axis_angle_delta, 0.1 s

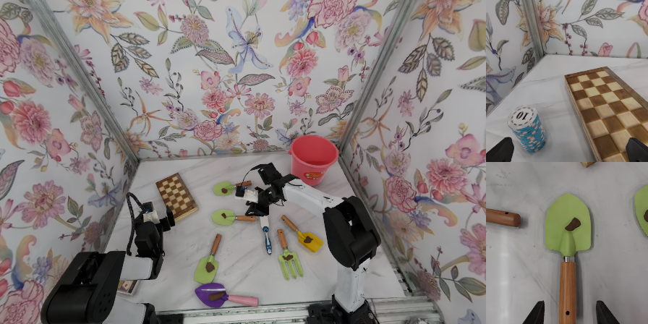R 358 -32 89, 6 63 -78, 99 -13 -2, 43. L 365 345 102, 94 29 -21, 27 -96 -9, 94. Camera -58 -13 822, 68 -1 -73, -5 -100 -3

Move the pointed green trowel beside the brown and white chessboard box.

right position: 0.1 1.5 -3.0; rotation: 0.03 -0.52 -0.85 1.1; gripper: 3.6
